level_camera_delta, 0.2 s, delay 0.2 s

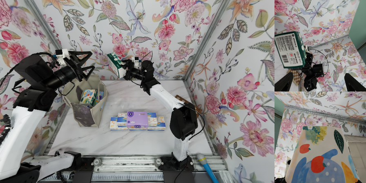R -111 387 513, -92 -12 38, -5 98 20, 77. L -213 271 401, 65 -3 76, 26 -93 -25, 94. Camera 793, 0 77 64, 100 0 0

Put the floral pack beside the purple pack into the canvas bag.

R481404420508491522493 L500500500500500500501
